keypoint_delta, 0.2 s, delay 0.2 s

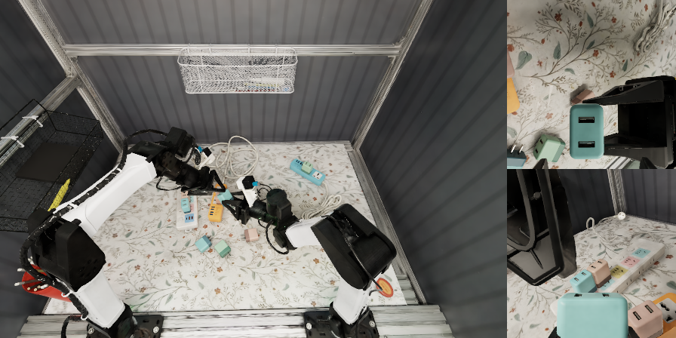R -85 635 388, -90 9 42, 43 26 87, 39. L -125 588 393, 63 78 5, 77 -60 -21, 61. Camera 793, 0 77 63, 100 0 0

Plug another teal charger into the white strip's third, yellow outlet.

R500500500506505511495498488 L518530506501500500492504498
